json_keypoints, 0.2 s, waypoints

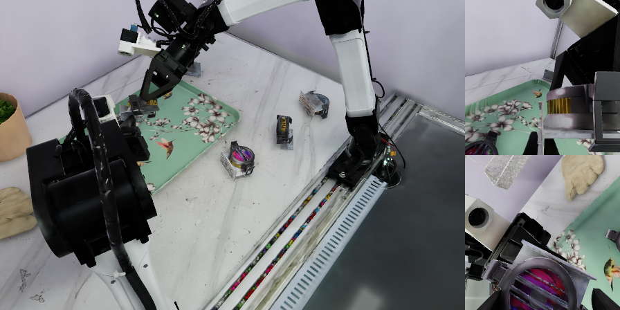R 376 10 184, -4 92 -38, 66 -26 -70, 71. L 376 61 153, 62 -78 -3, -76 -62 19, 2. Camera -127 331 648, 43 -51 -75, -76 -65 1
{"right": {"points": [381.7, -101.1, 230.3, 346.4, 21.4, 216.4, 406.4, -2.2, 152.4]}, "left": {"points": [301.5, 154.9, 156.1, 367.8, 54.3, 154.7, 384.9, 68.1, 150.5]}}

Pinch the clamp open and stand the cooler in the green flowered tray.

{"right": {"points": [382.5, -100.7, 228.2, 358.8, 16.2, 200.0, 391.2, 3.7, 164.6]}, "left": {"points": [301.1, 154.9, 157.2, 369.6, 55.8, 155.5, 384.7, 68.4, 151.7]}}
